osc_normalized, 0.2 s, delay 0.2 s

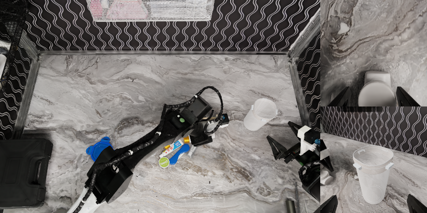R 345 -409 122, 84 53 -15, 53 -85 -1, 92. L 373 -177 28, 11 -54 -83, -98 -20 0, 63. Camera 79 -23 911, 41 2 -91, 1 -100 -2

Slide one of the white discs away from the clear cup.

[0.000, 0.000, 0.000, 0.000, 0.000, 0.000, -1.00, 0.003, -0.002, 0.000, 0.000, -0.004, 0.001, -0.26]
